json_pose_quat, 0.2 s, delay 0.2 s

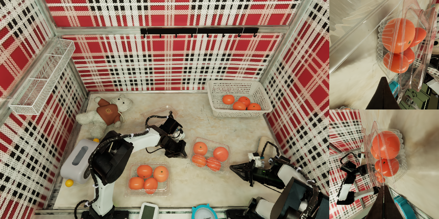R 187 -255 97, 46 77 -44, -40 -27 -88, 3. L 260 -46 65, -17 -66 -74, -15 -72 68, 0. Camera -120 55 890, 64 0 -77, -1 -100 0
{"right": {"position": [0.187, -0.255, 0.097], "rotation": [0.520, -0.791, 0.311, -0.085], "gripper": 0.003}, "left": {"position": [0.260, -0.046, 0.065], "rotation": [0.360, 0.926, -0.099, -0.053], "gripper": 0.000}}

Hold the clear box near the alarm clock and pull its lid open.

{"right": {"position": [0.187, -0.255, 0.106], "rotation": [0.525, -0.785, 0.321, -0.068], "gripper": 0.000}, "left": {"position": [0.258, -0.056, 0.061], "rotation": [0.365, 0.924, -0.105, -0.051]}}
